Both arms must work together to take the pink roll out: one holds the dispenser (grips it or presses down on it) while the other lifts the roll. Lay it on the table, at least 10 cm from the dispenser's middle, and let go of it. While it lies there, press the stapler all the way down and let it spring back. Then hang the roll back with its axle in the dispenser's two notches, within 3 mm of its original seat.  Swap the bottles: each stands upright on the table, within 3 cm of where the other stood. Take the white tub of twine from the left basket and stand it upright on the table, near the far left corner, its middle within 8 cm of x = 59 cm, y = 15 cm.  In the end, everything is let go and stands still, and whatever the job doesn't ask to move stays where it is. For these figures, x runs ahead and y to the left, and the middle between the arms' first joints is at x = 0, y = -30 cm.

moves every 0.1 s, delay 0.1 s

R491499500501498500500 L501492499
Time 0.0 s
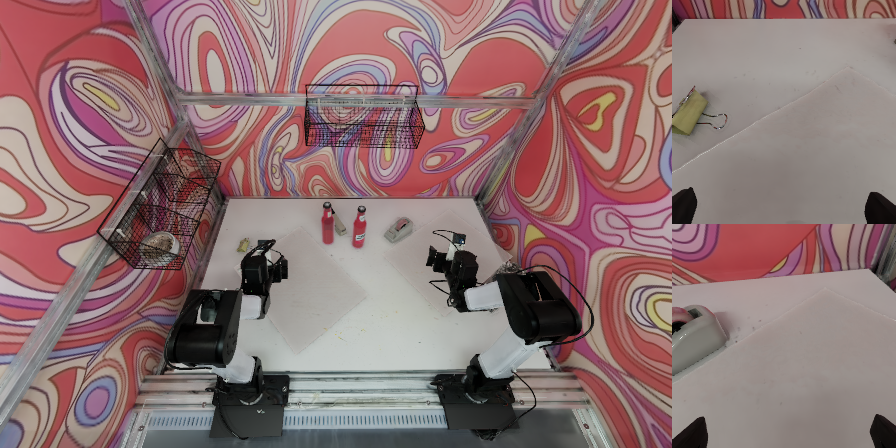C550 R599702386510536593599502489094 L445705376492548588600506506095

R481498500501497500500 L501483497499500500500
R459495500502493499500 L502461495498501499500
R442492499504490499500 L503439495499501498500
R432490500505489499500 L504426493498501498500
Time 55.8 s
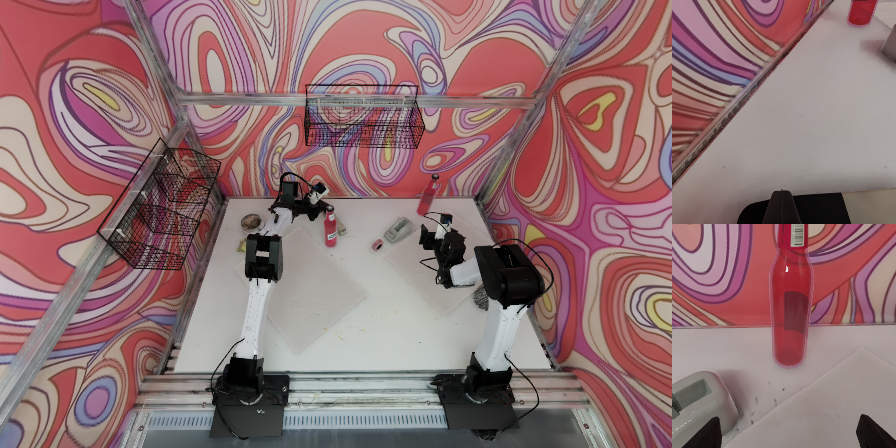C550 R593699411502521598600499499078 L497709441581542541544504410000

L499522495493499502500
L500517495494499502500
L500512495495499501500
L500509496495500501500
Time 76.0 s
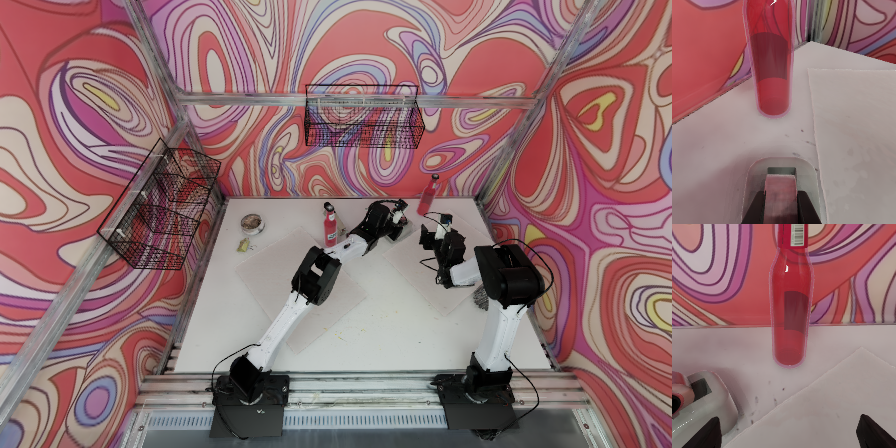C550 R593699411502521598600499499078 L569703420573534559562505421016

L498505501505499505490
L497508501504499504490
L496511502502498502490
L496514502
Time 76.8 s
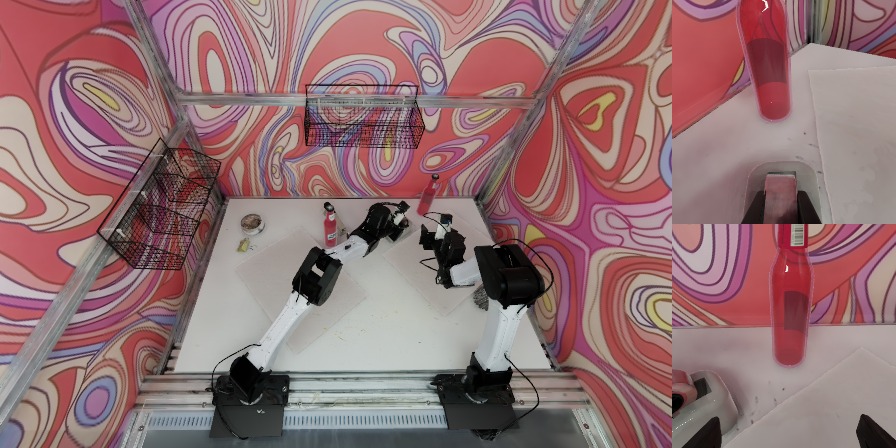C550 R593699411502521598600499499078 L570703420573531561561511421016

L497518500498499502490
L497518500498499503490
L497518501498499503490
L498516501498499503490
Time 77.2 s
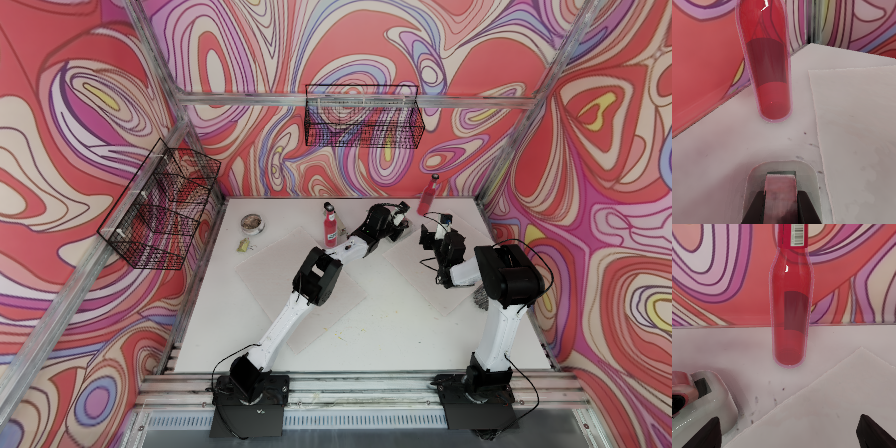C550 R593699411502521598600499499078 L570704420573531561561511421016

L498514501498499502490
L499512501
L499511501
L499511502
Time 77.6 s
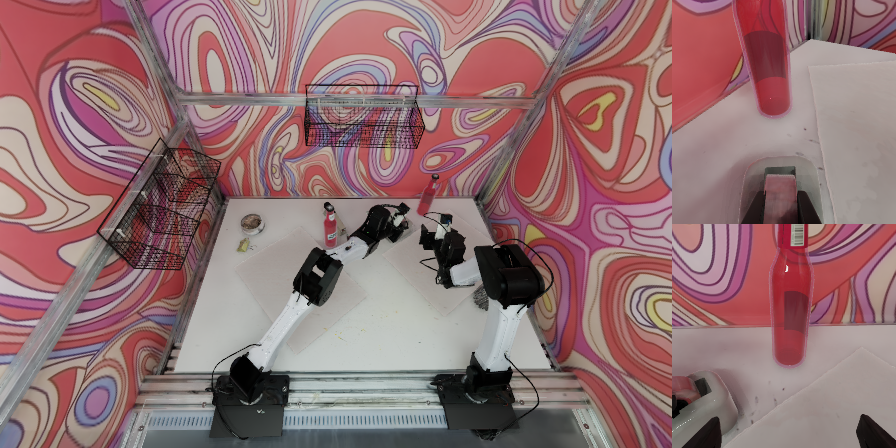C550 R593699411502521598600499499078 L570706421573532561560512421016

L498510502498499502490
L498510501498499502490
L498511501498498502521
L498511500498499502521
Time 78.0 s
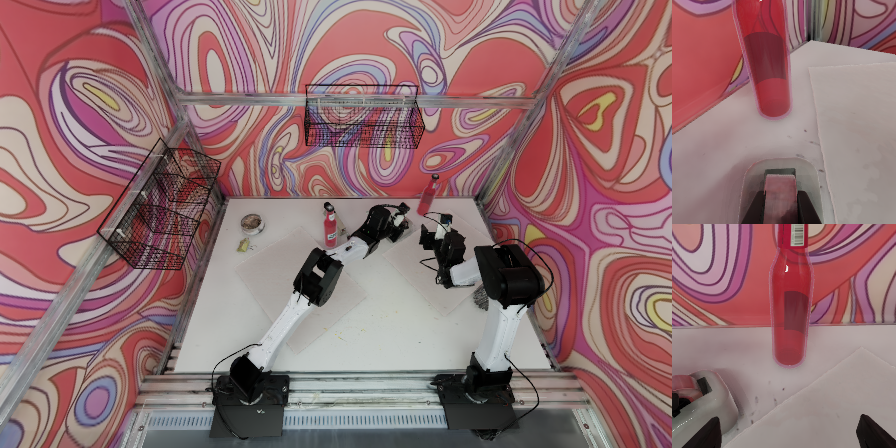C550 R593699411502521598600499499078 L570706421573531561561512422028

L498510500498499502516
L498509499498500502500
L499506499
L499504499
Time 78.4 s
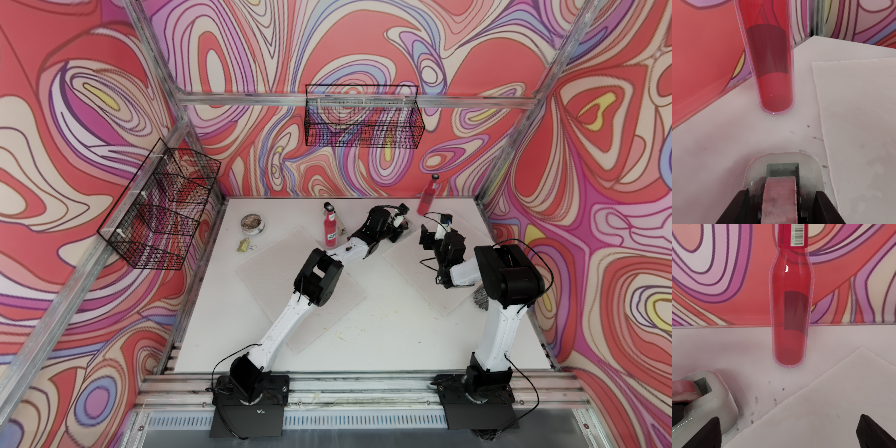C550 R593699411502521598600499499078 L570707421572532561561512422036

L499497499
L500490499
L499483498498500501500
L498474498
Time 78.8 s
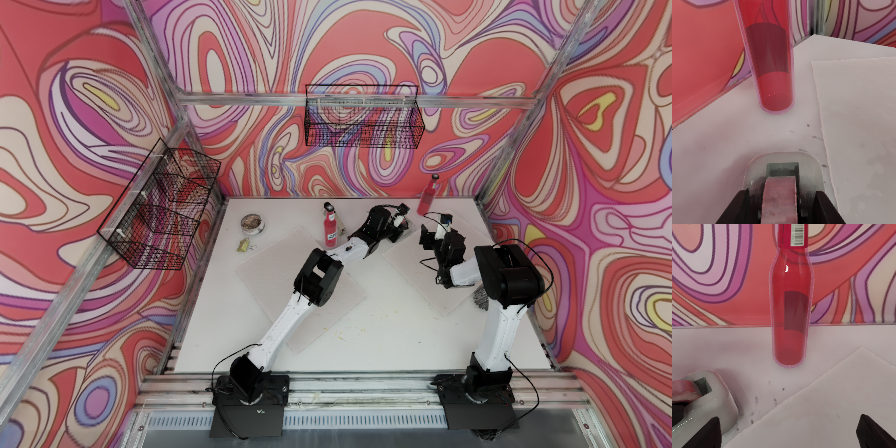C550 R593699411502521598600499499078 L570707421572534561561512422036

L491470492496500497500
L484465487494500495500
L480462484493500493500
L480455487495500490500
